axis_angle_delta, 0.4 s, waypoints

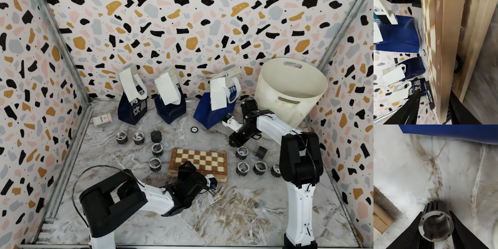R 480 -185 24, 23 22 -95, 70 -71 0, 50. L 317 35 57, 89 -9 -45, -45 5 -89, 49. Camera -109 53 868, 63 -1 -78, 0 -100 2

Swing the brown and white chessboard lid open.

right position: 0.1 0.0 6.0; gripper: 3.6
left position: 2.9 -0.3 5.8; rotation: 0.07 1.00 0.05 8.3; gripper: 4.8
